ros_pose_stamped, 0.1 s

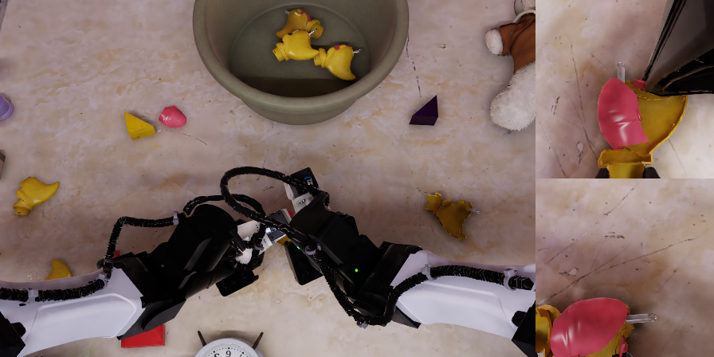R 252 -14 29, 53 37 -76, 45 -88 -12, 3. L 241 53 33, 50 -50 -71, -84 -48 -26, 22. Camera -7 -1 850, 39 4 -92, 2 -100 -4
right_pose: {position: {x: 0.2519, y: -0.0142, z: 0.0293}, orientation: {x: -0.917, y: -0.201, z: -0.318, w: 0.133}}
right_gripper: {position: 0.0032}
left_pose: {position: {x: 0.2409, y: 0.0528, z: 0.0333}, orientation: {x: 0.773, y: -0.505, z: 0.375, w: 0.077}}
left_gripper: {position: 0.0216}

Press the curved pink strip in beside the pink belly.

right_pose: {position: {x: 0.2395, y: -0.0251, z: 0.0080}, orientation: {x: -0.928, y: -0.215, z: -0.283, w: 0.111}}
right_gripper: {position: 0.0000}
left_pose: {position: {x: 0.2410, y: 0.0526, z: 0.0335}, orientation: {x: 0.774, y: -0.505, z: 0.375, w: 0.077}}
left_gripper: {position: 0.0166}
